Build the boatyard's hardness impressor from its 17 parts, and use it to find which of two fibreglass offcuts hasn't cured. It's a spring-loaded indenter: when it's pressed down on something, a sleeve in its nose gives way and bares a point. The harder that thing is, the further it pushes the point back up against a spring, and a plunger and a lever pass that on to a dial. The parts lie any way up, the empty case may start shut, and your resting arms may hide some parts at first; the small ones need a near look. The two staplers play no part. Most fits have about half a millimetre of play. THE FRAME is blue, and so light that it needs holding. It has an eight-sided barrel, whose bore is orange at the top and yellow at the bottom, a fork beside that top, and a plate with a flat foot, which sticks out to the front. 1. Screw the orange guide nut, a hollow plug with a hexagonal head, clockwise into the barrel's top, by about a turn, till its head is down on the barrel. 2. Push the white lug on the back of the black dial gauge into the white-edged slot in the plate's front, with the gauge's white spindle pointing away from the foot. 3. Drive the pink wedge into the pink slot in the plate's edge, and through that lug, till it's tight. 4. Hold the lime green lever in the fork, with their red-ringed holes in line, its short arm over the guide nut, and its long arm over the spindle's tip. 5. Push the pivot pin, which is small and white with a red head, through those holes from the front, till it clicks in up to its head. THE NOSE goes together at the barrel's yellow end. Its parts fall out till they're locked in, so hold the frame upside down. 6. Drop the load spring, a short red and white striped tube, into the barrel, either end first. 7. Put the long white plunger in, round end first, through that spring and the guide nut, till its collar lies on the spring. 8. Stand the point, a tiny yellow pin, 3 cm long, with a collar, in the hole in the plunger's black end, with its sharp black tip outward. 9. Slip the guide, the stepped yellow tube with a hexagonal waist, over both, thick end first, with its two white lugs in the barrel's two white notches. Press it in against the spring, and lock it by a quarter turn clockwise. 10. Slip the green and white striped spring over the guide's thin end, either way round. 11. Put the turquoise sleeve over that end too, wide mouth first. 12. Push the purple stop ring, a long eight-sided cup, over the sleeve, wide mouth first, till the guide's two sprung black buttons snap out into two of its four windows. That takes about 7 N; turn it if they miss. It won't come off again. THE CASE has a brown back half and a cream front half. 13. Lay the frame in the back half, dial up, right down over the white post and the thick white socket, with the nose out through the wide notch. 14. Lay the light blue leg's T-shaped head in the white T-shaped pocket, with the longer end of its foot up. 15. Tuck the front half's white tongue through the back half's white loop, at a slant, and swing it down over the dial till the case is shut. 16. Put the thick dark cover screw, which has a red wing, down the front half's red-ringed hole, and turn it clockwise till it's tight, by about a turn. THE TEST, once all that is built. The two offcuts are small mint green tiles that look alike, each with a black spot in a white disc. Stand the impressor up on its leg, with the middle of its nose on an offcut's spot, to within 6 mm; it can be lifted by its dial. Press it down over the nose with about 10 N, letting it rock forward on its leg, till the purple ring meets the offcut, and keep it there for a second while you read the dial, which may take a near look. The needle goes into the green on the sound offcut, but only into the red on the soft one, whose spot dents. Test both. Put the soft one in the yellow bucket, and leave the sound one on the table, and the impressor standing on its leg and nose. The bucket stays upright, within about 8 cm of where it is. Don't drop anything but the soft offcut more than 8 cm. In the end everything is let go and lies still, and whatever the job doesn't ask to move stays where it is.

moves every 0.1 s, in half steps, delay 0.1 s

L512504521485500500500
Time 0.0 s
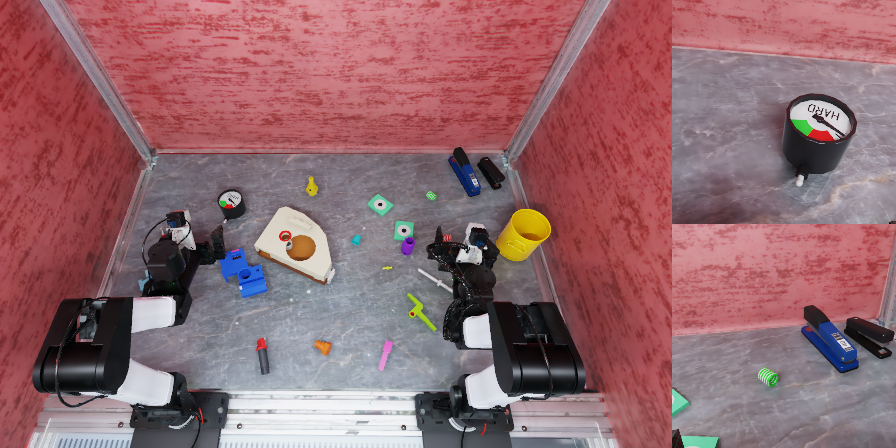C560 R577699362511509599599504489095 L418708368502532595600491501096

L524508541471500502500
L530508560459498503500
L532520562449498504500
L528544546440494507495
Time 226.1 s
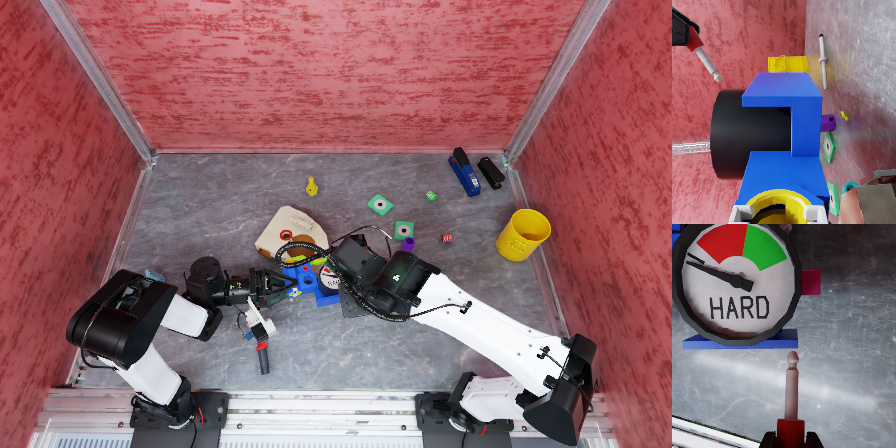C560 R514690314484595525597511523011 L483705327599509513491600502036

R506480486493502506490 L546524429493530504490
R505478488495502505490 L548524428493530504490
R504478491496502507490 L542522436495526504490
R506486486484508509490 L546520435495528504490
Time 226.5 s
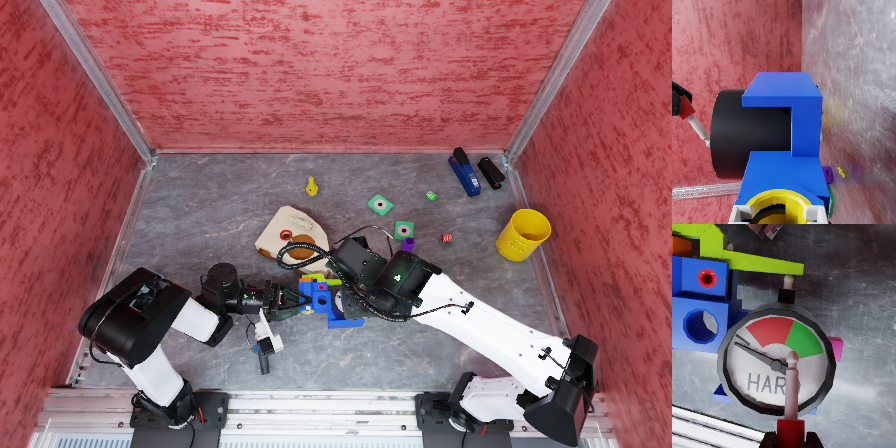C560 R515689313483596522597512522011 L490707316599511497489599501036

R509498481471514508490 L548516436498530501490
R507506481470512504490 L540510449498524501490
R500516479464512504490 L531510456498520501490
R494524479457514504490 L523506462500516500490
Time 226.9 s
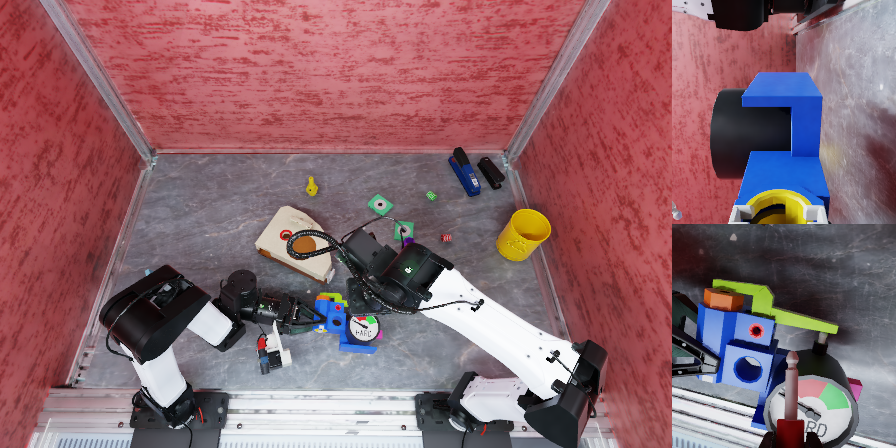C560 R516687311479597514597519514011 L498710307598511483488599501036

R491528482451520504490 L515504473500512500490
R488528480447522505490 L509504481500508500490
R488520479448522507490 L502502487
R488516479448522507491 L501502489
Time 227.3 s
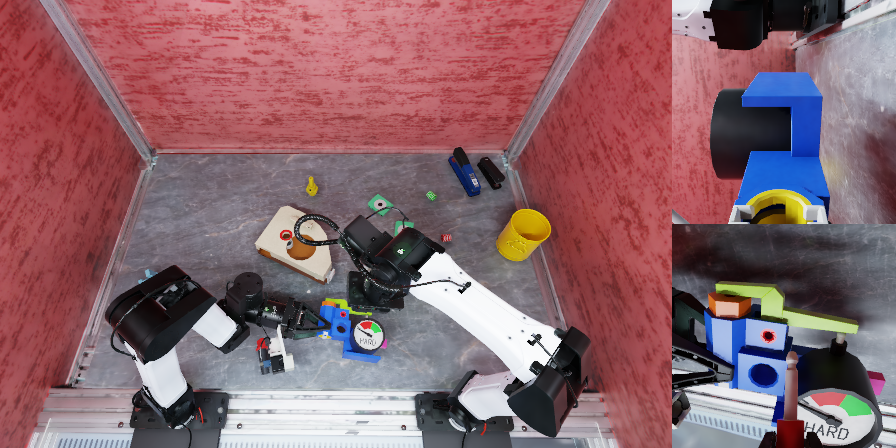C560 R516690310477597496597523499011 L500710305597511479489599501036

R488512479446524509490 L501502489
R486510479446526509491 L501502489
R486506481446526509491 L502502491
R483502484446526509491 L500502494
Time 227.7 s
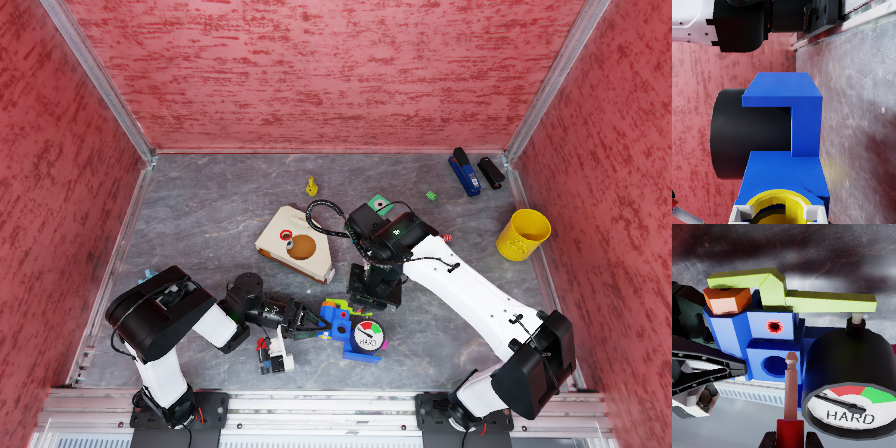C560 R514691310470593478595526481011 L500710305597511479489599502036

R482498488447526511491 L498502494
R483496490445528512491 L499502496
R483492492445528512491 L499502496
R482490495445530512491
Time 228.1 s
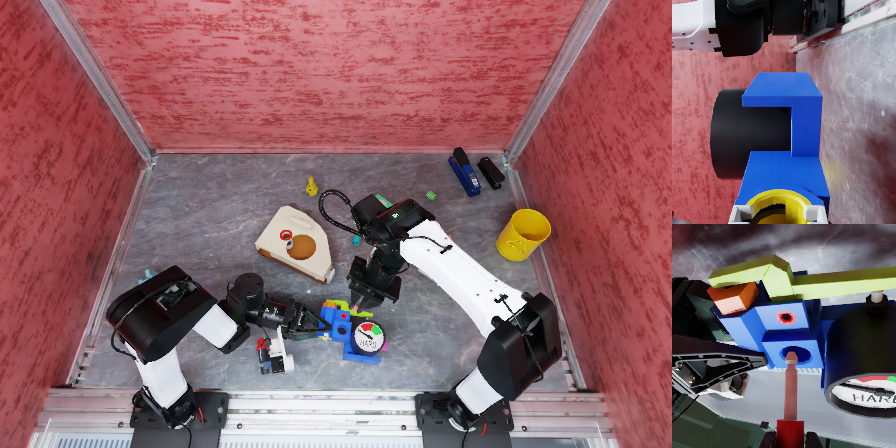C560 R513691311461585464589525462011 L500710304597511478489599502036

R482492497446530513491
R482494501448530513491
R484508496459520510491
R487520489471510506491
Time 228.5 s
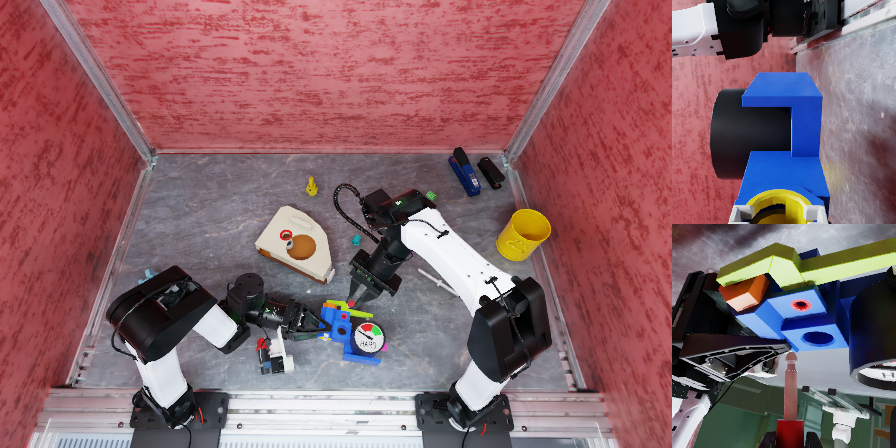C560 R511690313449573455580521444011 L500710304597511478489599502036

R489526484480504504491
R494530485484502501491
R495530489485500500491
R493530491487500499491
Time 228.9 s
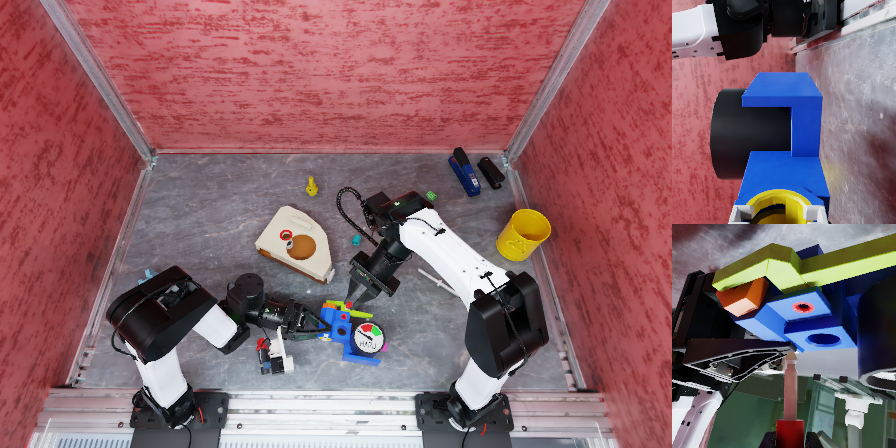C560 R510691312446570452578520441011 L500711304597511478489599502036

R495534489487500499491
R497538488487500499491
R497532488487500499491
R495526489487500499491
